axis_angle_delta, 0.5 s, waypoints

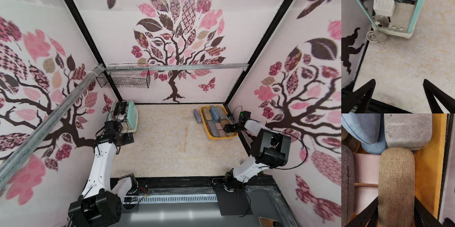R 374 -433 63, 40 4 -92, 9 -100 -1, 59. L 247 373 160, 41 13 -90, 30 -95 0, 94. Camera -57 60 801, 64 -1 -77, -2 -100 -1

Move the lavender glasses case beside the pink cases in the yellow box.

right position: 0.2 -0.2 -0.9; rotation: -0.05 -1.00 0.00 1.1; gripper: 7.2
left rotation: -0.92 0.29 -0.25 0.1
